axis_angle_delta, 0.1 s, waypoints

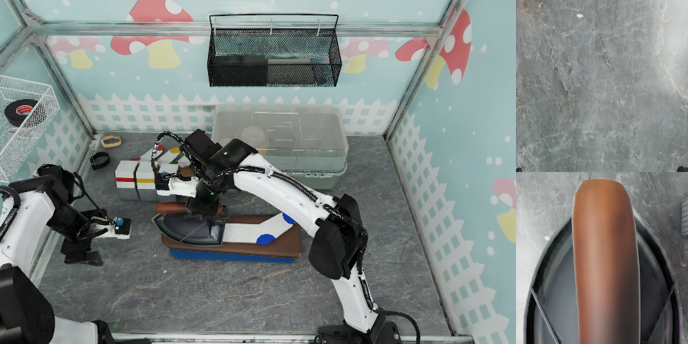R 292 93 199, 4 48 -88, 100 -10 -1, 28. L 234 329 137, -1 -17 -98, -100 -2 1, 84. Camera -114 -30 871, 61 -6 -79, -7 -100 2

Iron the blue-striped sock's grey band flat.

right position: -0.3 -2.6 -0.9; rotation: -0.89 0.44 -0.14 1.0; gripper: 0.0
left position: 0.0 0.0 0.0; rotation: 0.69 0.46 0.56 0.1; gripper: 8.4
